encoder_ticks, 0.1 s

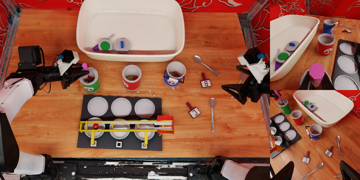R joints -26 77 80 -79 -48 -70, 278 -302 262, 49 59 -64, 76 -64 -2, 81. L joints 6 91 51 -14 63 51, 353 183 145, 35 -86 -36, -93 -37 -1, 16. Camera -12 18 860, 38 -3 -93, 1 -100 3
1750,2927,2964,1150,1499,1252,81,2111,3088,2630,1894,2763,2630,16

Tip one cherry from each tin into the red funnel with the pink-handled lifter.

1750,2927,2964,1150,1499,1252,82,2117,3089,2637,1893,2751,2633,0
